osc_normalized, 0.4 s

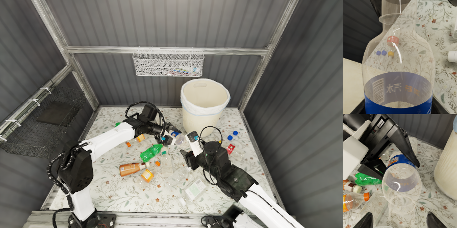R 252 -123 241, 73 50 -46, 58 -81 3, 55. L 333 -74 206, -6 -88 -47, -63 40 -67, 56. Camera -62 -59 809, 68 2 -74, 2 -100 -1

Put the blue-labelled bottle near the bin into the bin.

[0.002, 0.004, -0.002, 0.006, 0.009, -0.002, -0.21, 0.000, 0.000, 0.000, 0.000, 0.000, 0.000, 0.66]
